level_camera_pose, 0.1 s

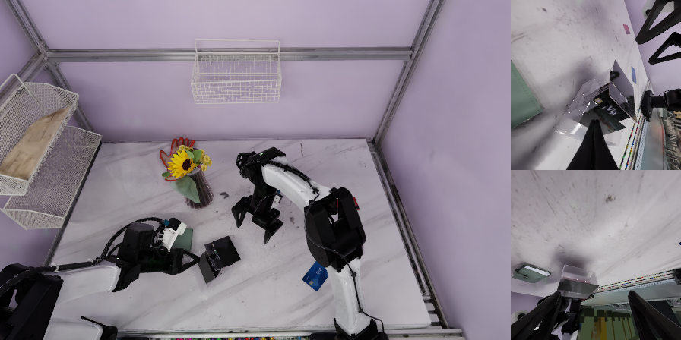R -9 775 400, -23 92 -33, 82 0 -58, 86. L -177 829 337, 78 57 26, 62 -70 -35, 0. Camera 882, 0 78 63, 100 0 0
R498694350477592467582500442086 L456707334578557526562430465000

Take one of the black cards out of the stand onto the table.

R494692347472586458582499443093 L456707334580555525561429465000
